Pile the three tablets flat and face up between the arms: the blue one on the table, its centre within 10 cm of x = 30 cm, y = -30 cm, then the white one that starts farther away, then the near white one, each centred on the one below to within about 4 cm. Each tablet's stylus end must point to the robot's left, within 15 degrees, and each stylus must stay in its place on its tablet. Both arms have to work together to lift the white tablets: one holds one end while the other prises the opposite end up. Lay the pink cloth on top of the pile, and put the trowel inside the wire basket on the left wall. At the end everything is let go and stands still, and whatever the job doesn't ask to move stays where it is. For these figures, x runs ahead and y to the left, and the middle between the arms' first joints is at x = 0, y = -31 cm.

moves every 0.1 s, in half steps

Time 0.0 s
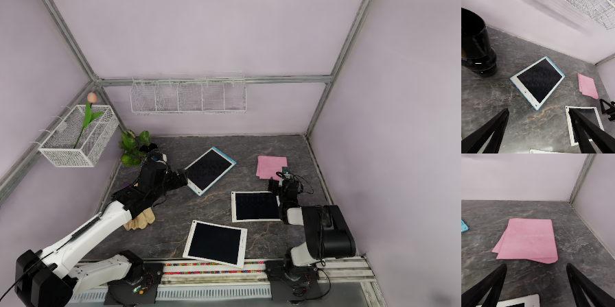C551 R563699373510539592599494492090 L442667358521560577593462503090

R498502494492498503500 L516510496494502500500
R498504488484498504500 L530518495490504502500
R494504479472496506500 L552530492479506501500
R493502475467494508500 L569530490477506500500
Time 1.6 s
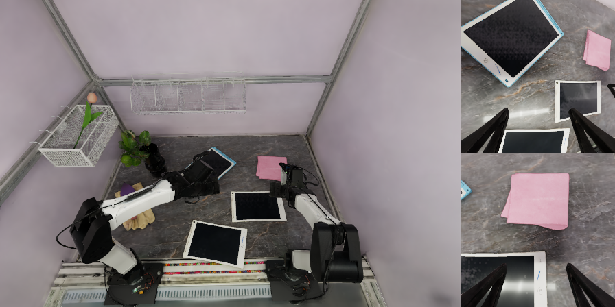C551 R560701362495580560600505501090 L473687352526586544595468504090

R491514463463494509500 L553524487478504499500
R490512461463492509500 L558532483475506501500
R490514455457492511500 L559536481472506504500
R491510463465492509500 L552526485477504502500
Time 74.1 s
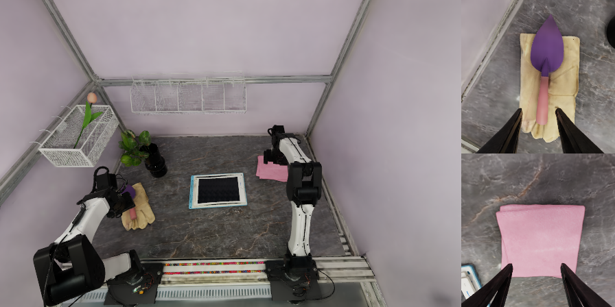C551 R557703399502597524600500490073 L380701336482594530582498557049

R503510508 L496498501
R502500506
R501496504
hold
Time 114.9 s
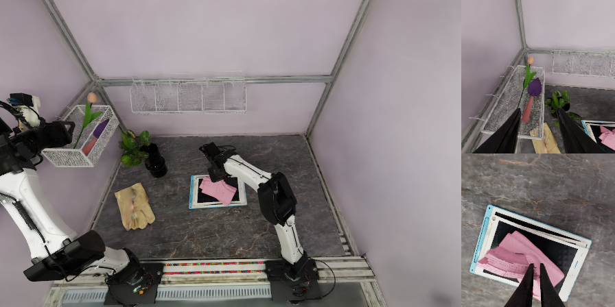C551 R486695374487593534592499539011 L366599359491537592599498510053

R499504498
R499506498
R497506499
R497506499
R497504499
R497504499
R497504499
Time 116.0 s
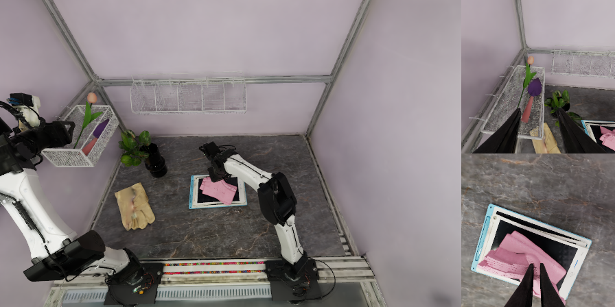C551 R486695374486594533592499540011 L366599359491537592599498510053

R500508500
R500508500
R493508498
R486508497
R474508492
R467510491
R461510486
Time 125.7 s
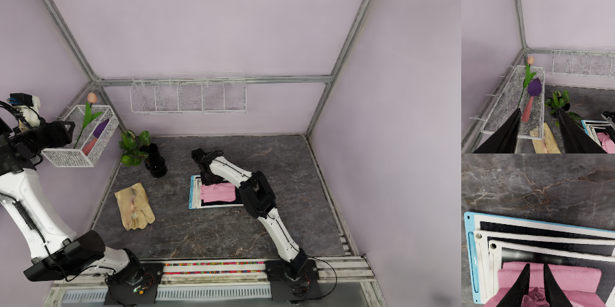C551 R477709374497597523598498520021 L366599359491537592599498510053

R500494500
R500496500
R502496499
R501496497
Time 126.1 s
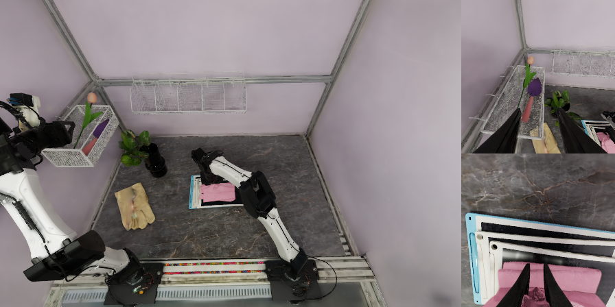C551 R477709374497597523598499520021 L366599359491537592599498510053

R501496497
R501494497
R500492500
R500492500
R500492500
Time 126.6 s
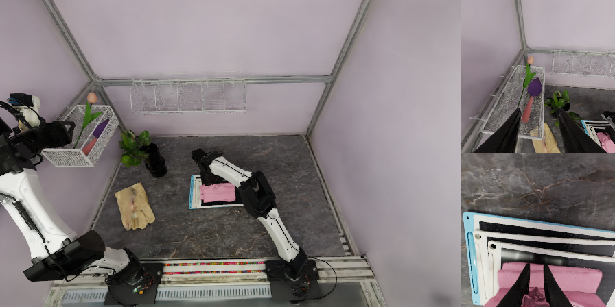C551 R477710374497597523598498520021 L366599359491537592599498510053

R500492500
R500496500
hold
hold
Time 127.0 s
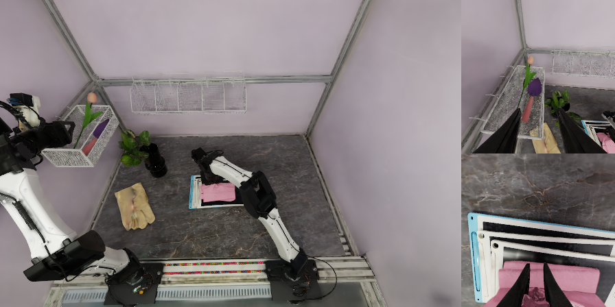C551 R477708374496597524598499520021 L366599359491537592599498510053

hold
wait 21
R499500509
R498498518
R497498533
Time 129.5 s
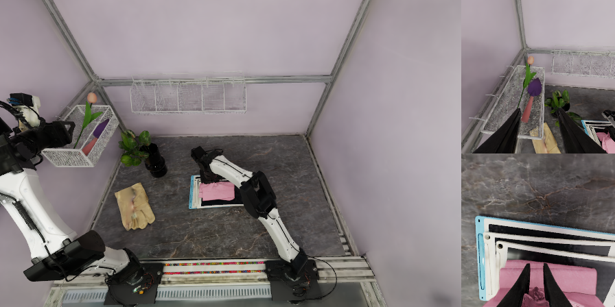C551 R476706376494596526598500520020 L366599359491537592599498510053

R497508539
R509520542494498494490
R515526535491498493490
R517524517491498493490
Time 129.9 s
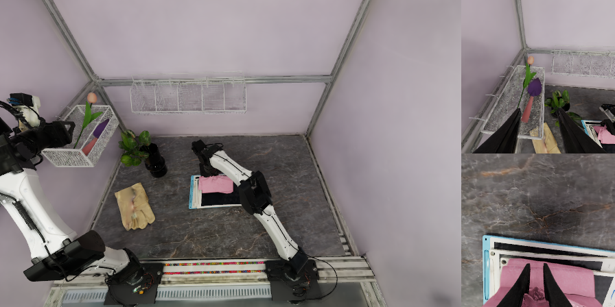C551 R475705384494596528598501520020 L366599359491537592599498510053

R520522508490498495490
R520520503490498495490
R515520507492498496490
R513522506493498498490
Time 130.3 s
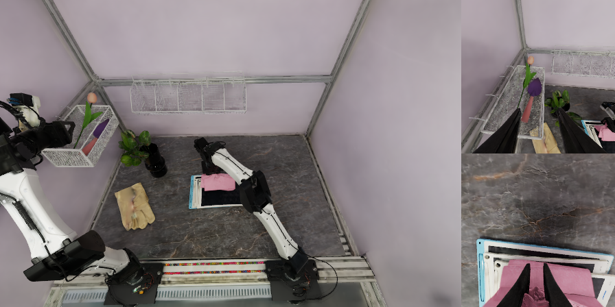C551 R478705387495596527598499520020 L366599359491537592599498510053

R515526501492498496490
R515526499493498498490
R518526498493498498490
R520526497493498498490
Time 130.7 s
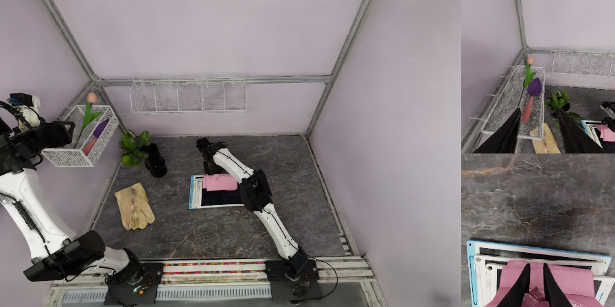C551 R481707387497597524598498520020 L366599359491537592599498510053

R515516499
R505502502
hold
R501496496
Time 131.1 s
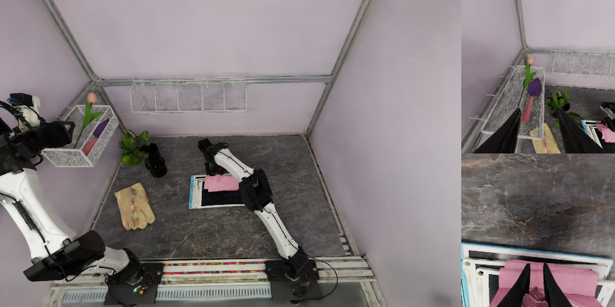C551 R482709387498597524598498520020 L366599359491537592599498510053

R501494496
R501494496
R501492496
R501494497
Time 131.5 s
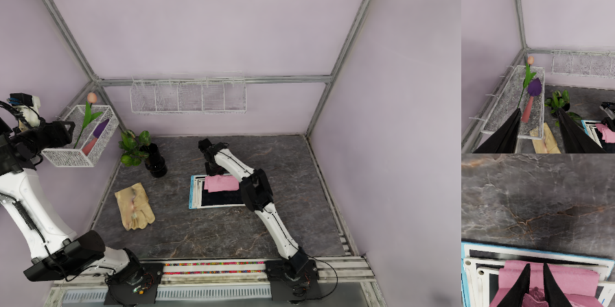C551 R482709387497597523598499521020 L366599359491537592599498510053

R501494497
R500494500
R501496502
R499496503
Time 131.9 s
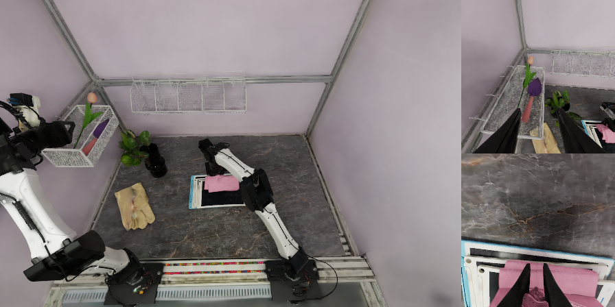C551 R482709387496597523598499521020 L366599359491537592599498510053

R499496503
R499496503
R499496503
R499496503
R499496503
R499496503500500500515
R499496503500500500515
R499496503500500500513
R501506497
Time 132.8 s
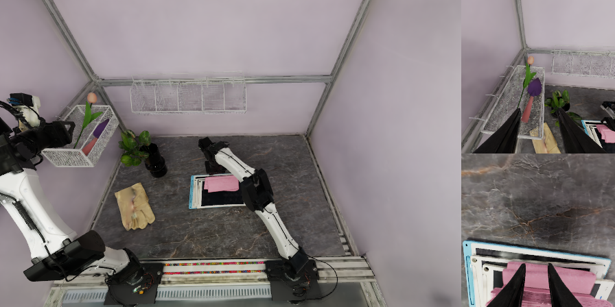C551 R481707388495597524598500521034 L366599359491537592599498510053

R502510495
R501510497
R501510497499500498516
R499508498499500498516
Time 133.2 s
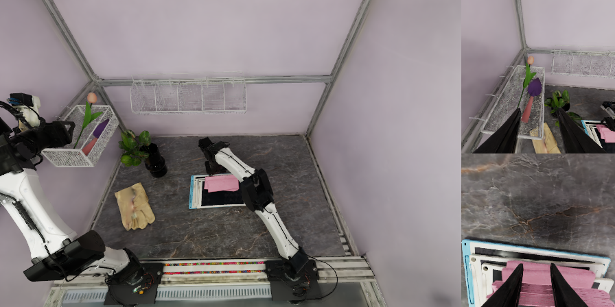C551 R482707387496597524598499521045 L366599359491537592599498510053

R499508498499500498509
R499510498
R500508500
R502508499
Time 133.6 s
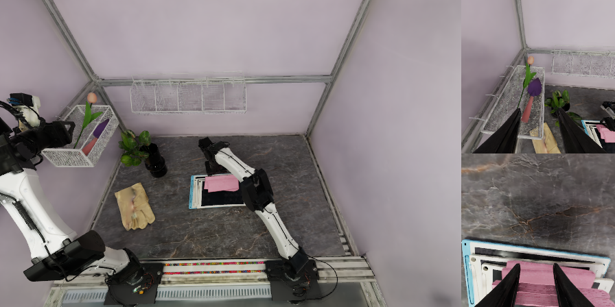C551 R482707387496597524598499521050 L366599359491537592599498510053

R502508499500500500506
R502508499500500500506
R502508499
hold
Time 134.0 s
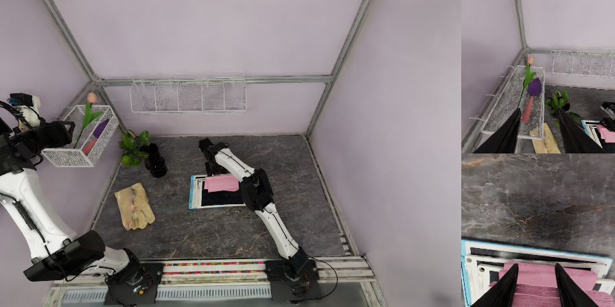C551 R482709387496597523598499521056 L366599359491537592599498510053

hold
hold
R501488497
R502478495500502500500
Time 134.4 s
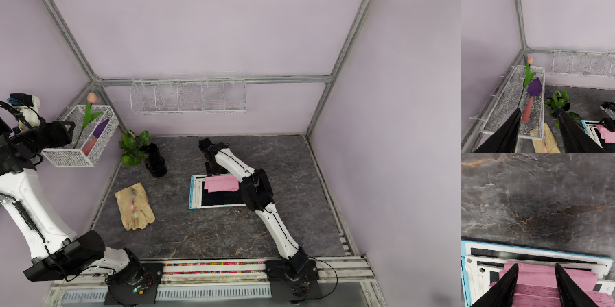C551 R482709387496597523598499521056 L366599359491537592599498510053

R505456492
R509436488500506500500
R510420488503508501500
R512412485503510501500
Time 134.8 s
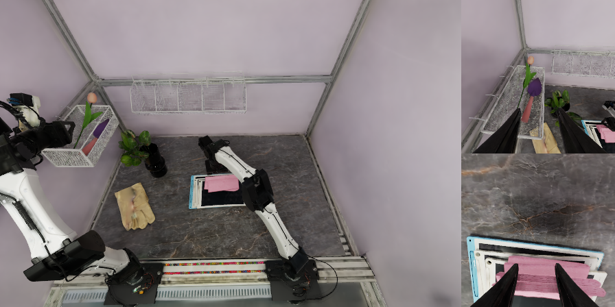C551 R482703386496597523598499520056 L366599359491537592599498510053

R512432487502508499500
R509446490503506501500
R510464492
R508472493
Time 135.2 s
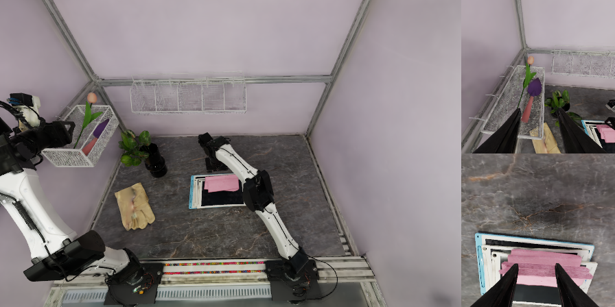C551 R483699386497597523598499518056 L366599359491537592599498510053

R506474494
R507474495
R505474496
R504482499
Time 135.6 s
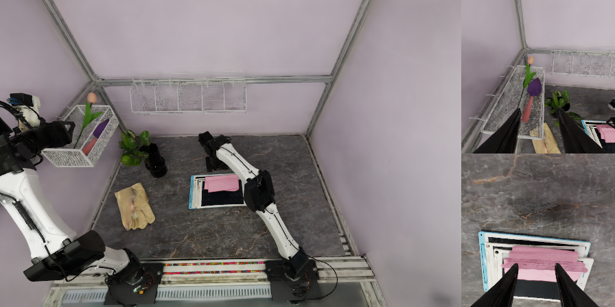C551 R484696385496597524599500517056 L366599359491537592599498510053

R502494499
R502508499
R500510500
R498510501
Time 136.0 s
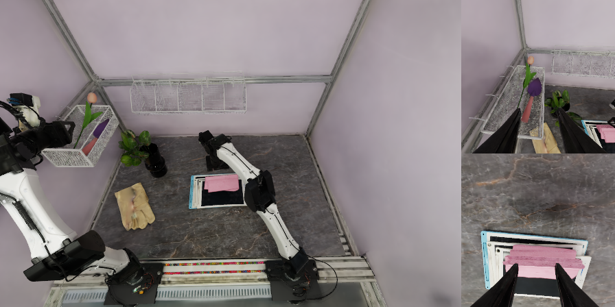C551 R484694385496597524599499516056 L366599359491537592599498510053

R498510501
R498510501
R498508501
R498508501
R498508501
R498508501
R508508497497500499500 L521510488494502500500
R515508495 L541522479489506500500
R524508491495502498489 L564534464483510500491
R526494490498502501489 L577542453481512500491
R525468497502502506494 L579544448479514501495
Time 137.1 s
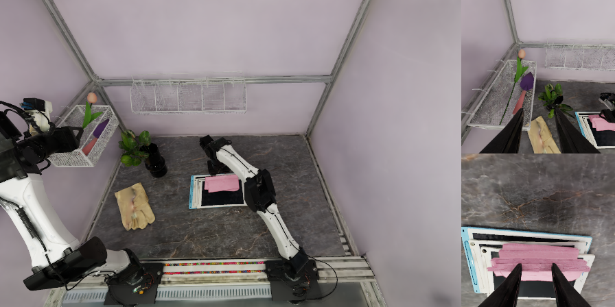C551 R486701382501598518599496516045 L374602357496542591600498505045

R520460501505502509500 L553538459483508500500
R522458501505502509492 L550542463481508500494
R522466496503500508492 L553550464478510499494
R523470494503500508500 L568556458475512501500
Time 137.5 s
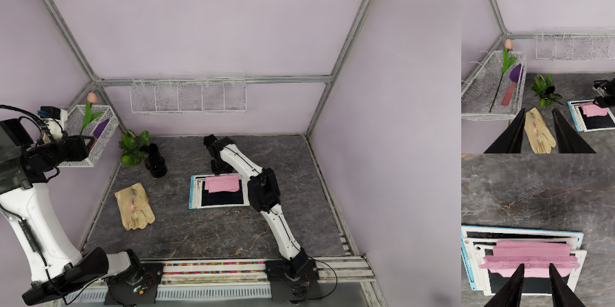C551 R491699382502598518599496514038 L383607351502548588600498499039

R514470497503498508500 L550542463481508500500
R516468496503498508492 L550542461482508502493
R518468496503498508492 L552548462480508503493
R524470489501498508500 L562558460475510503500
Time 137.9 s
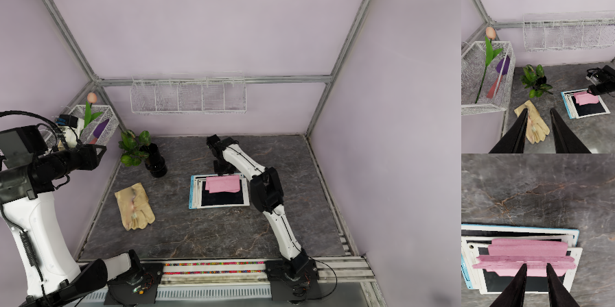C551 R494699380502599517599496513030 L395613346509555583599498490033

R519468493503498508500 L545544467481506500500
R518468496503498508493 L537552472479502501494
R518470496503498508493 L537562480477502502494
R524474491501498508500 L551576482475506503500
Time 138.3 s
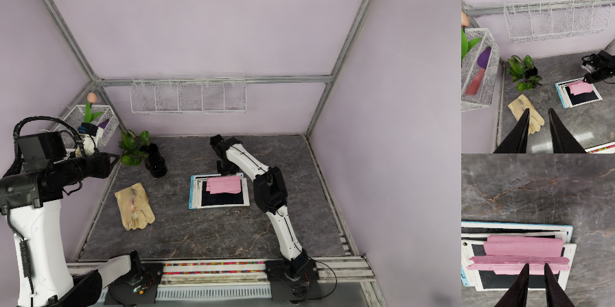C551 R498699379503599515599496512024 L405620343515563576598498482027

R519472493501498508500 L531558485480500503500
R517470494503498508492 L524556491482496504494
R517472494503496508492 L526558497485498505494
R521474488501496508500 L537574502481502507500
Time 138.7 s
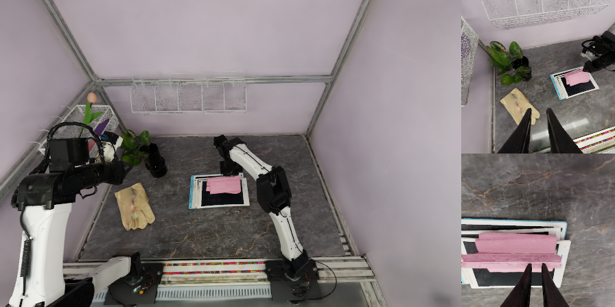C551 R502698378503599514599496511016 L412631341518571568597498477022

R516474492503496508500 L523552504487498505500
R515474495503498509494 L520548510491498505494
R514476493502498510494 L526552512491498505494
R517480489501498508500 L536570510485502505500
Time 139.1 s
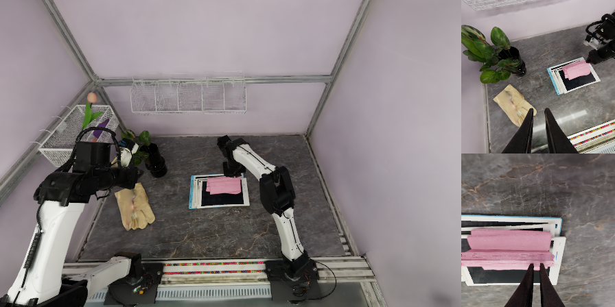C551 R505698376503599512599496510010 L418640342519577561596498473016

R513478495501498508500 L524550508489500504500
R509478495502496512500 L524550513489498504494
R505478496501496515500 L529558515489500506494
R504478494500496517500 L541574513485504505500
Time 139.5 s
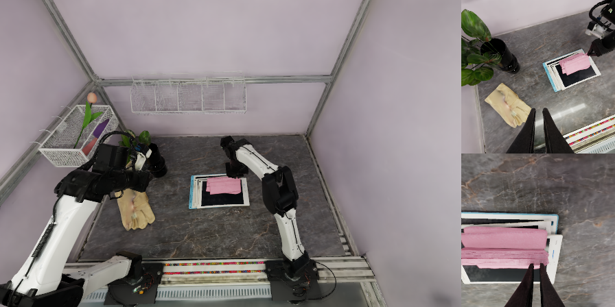C551 R508699375501599510600498509010 L425649342520581555595498468010

R501476497501496515500 L529558511487502505500
R499478496502496516500 L526554514489500504500
R498480494500494517500 L531556514489500506500
R502480493500494517500 L542572510485504505500
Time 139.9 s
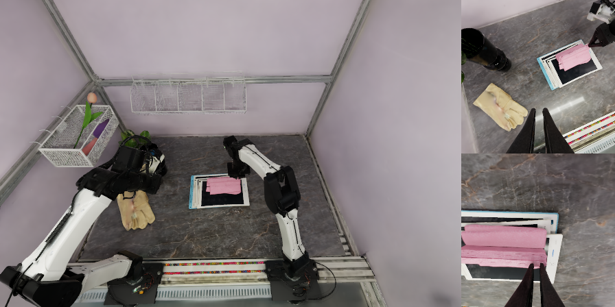C551 R509699375498600508600502509010 L430657344520585549594498465010

R501478497502496516500 L531558508487502505500
R501478496502496516500 L528558513487500505489
R498478494502496516500 L532558518487500505489
R500480494500496519500 L542572521483504506500
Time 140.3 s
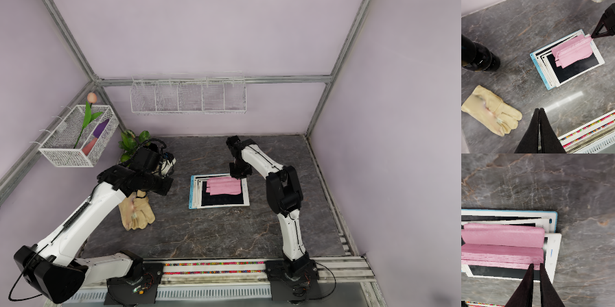C551 R510700374494600507599505509010 L436666345521589541592496461000

R502482493499496520500 L544582527474492499500
R504484492497496522500 L543578531471480491500
R500482494500494519500 L530554523480480490500
R502484493500494519500 L534546528478476487500
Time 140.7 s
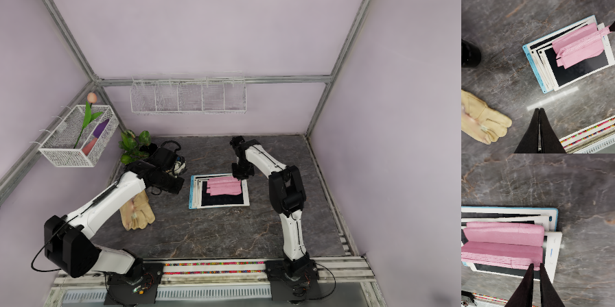C551 R511701373487599503599512508010 L443679350519594528594491466000

R502484493499494520500 L540540534477474483500
R502486493500496517500 L535534532479478484500
R505488492498496518500 L538540533477474483500
R504490488498494518500 L540542534474472482500
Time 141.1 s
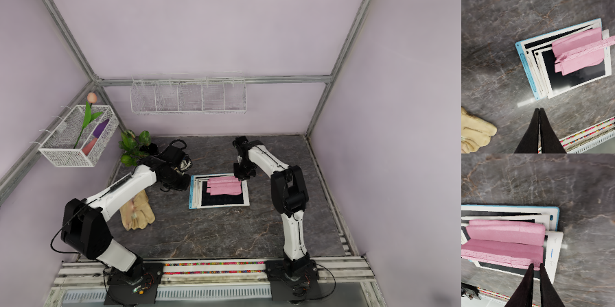C551 R512701373481598501598519508010 L449687354523595519596481478000

R505488490499494515500 L535530532479476484500
R507490489497496516495 L536542536475474484500
R509492488498496518495 L534546535472472482500
R509492488497496516500 L529534532476476485500
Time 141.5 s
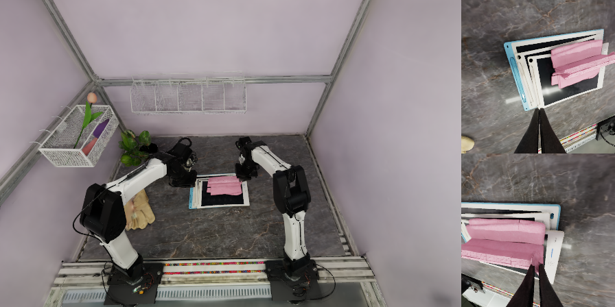C551 R513702372474597499596526507008 L455694360529595511596472491000

R510492488497496516493 L529542532473474484500
R508492487497494514493 L529540528473474484500
R508494487497496514493 L529538528474476486500
R506500487497496510493 L516536515480482490500
